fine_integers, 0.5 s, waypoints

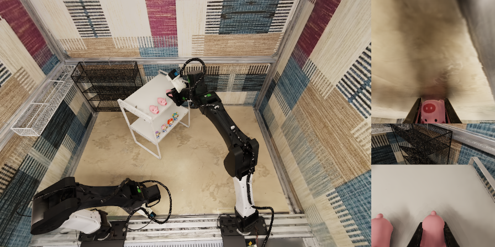R 512 2 351, 58 72 -38, 78 -62 1, 24. L 120 197 15, 26 31 -91, -82 57 -4, 26. Camera -117 -60 898, 63 -1 -78, -3 -100 -1
51242,190,35125,-20492,-9939,-13737,2400,12007,19712,1545,-12819,24305,2233,2596

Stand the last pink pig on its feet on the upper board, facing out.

50861,440,34936,-20437,-9888,-13699,3899,11924,19763,1478,-12859,24328,2363,1915
